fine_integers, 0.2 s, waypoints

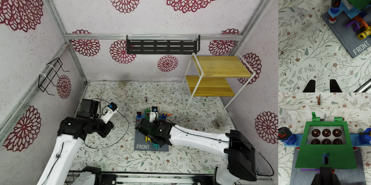R 271 13 145, 70 2 -72, -1 -100 -4, 16. L 219 232 229, 43 -32 -85, -61 -79 -1, 19. Camera -74 76 833, 65 2 -76, 2 -100 -1
27135,1301,14462,-28797,465,-11641,1608,21926,23236,22905,27148,-9222,7827,1894

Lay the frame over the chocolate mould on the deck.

27040,1051,14288,-28903,460,-11850,1232,21907,23207,22898,27128,-9222,7818,1870
